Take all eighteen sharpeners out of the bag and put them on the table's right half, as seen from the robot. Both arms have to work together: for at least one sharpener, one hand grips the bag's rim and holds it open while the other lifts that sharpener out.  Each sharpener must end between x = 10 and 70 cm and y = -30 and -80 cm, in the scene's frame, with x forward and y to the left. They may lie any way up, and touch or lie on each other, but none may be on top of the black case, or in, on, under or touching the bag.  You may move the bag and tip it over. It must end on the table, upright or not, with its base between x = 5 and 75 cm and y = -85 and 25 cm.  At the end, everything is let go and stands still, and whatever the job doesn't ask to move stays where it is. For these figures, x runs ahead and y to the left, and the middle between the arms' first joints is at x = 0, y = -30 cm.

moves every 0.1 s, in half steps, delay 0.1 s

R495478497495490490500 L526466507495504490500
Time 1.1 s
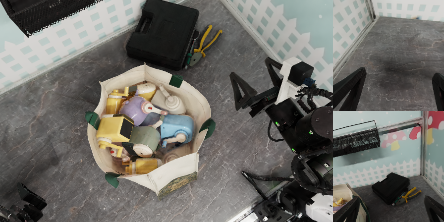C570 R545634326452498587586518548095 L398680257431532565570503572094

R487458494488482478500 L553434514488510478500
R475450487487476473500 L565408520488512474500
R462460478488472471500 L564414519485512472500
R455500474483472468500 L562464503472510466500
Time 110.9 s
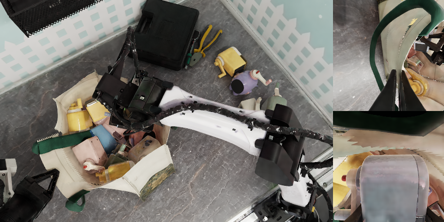C570 R473679309472594517595530490060 L436662271530561573555426539003

R503500514 L501500498502504504497
R503500514 L501500498502504504498
R503500514 L501500498502504504497
R500486507 L501500498502504504497
R497472501 L501500498502504504497
R494458494
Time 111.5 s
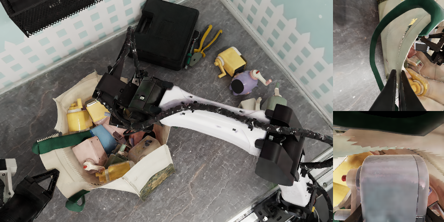C570 R473679309472594517595530490060 L436662271530561573555426539003

R493454489
R494442484
R495432478
R497420472 L504496500
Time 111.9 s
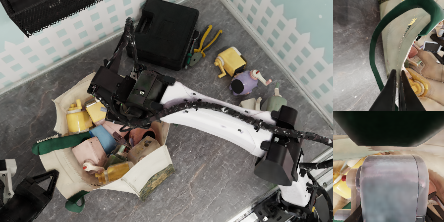C570 R472670310471594519594532488060 L435663271529562573556427539003

R497414463 L504496500
R502416456497496493500 L504496500
R505424447492494490500 L504496500
R512460444489492488500 L504496500
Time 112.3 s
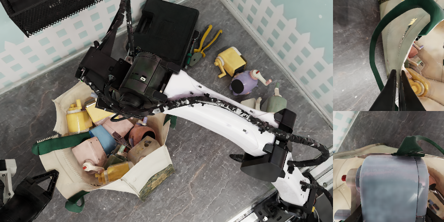C570 R469653312467591525592536487060 L435663271529562573557428539003

R522496443487492483500 L504496500
R532524445486492477500 L504496500
R515520453488492485500 L504496500
R501510458491492492500 L504496500
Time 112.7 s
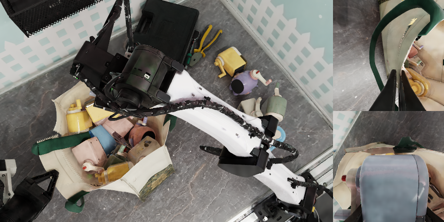C570 R472650310471593524594533487060 L435663271530562573557427539003

R494506461493492496500 L504496500
R494504465494492498500 L503496502
R496502476494496498500 L503496502
R500502488494498498500 L503496502
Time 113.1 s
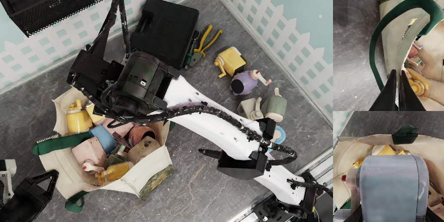C570 R471650306472594521595531489060 L435663271530562573557427539003

R503502495 L503496502
R504502498 L502498501
R504502498 L502498501
R504502500 L502498501
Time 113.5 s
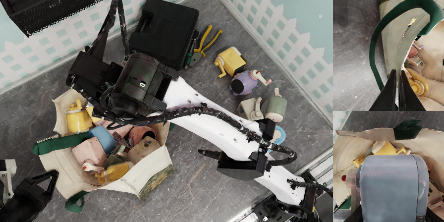C570 R471651305471594520594531489060 L435663271530562573557427539003

R504500500
R504500500
R506500499
R506500499
R506500499
R506500499
R515492502508492505500
R514488504510492506500
R508458510522484526500
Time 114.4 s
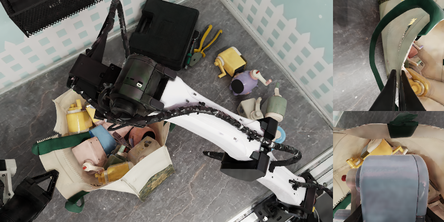C570 R475655303479596517597523489060 L435663271530562573557427538003

R481398538532476546500 L500498500500504500497
R495382553535470541500 L498498499500508500497
R506376565534470533500 L497498498500512500497
R502408553527476524500 L497498498500510500497
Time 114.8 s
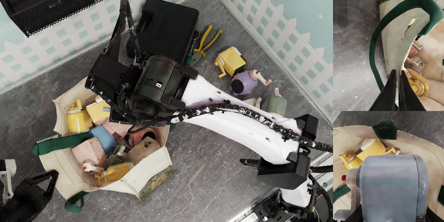C570 R481648306472594521596529502060 L435663270531561573557427537003

R511424554524474518500 L497498501500512500497
R521430556524470515500 L496498502497514501497
R531422567524466515500 L495498504497518501497
R525422558523474519500 L498498503498516499497
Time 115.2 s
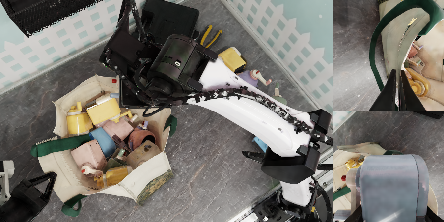C570 R486645315471593522596526513060 L434663270533562571559427535003

R521432561523470519500 L497498501498516499497
R517448563524466518500 L498498499498516499497
R518464573525460513500 L498498499498518499497
R505470563524468515500 L500498500499514497497
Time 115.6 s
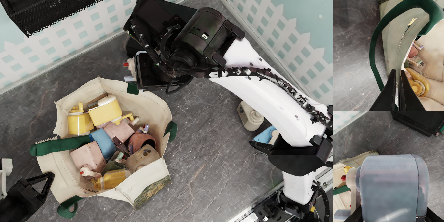C570 R493642324469592522593526525060 L433663269536562570561428533003

R494484565524466515500 L500498500499514497497
R484500566525464513500 L500498500499516497497
R480510573526458514500 L500498500499518497497
R475500562525466516500 L501498498499516497497
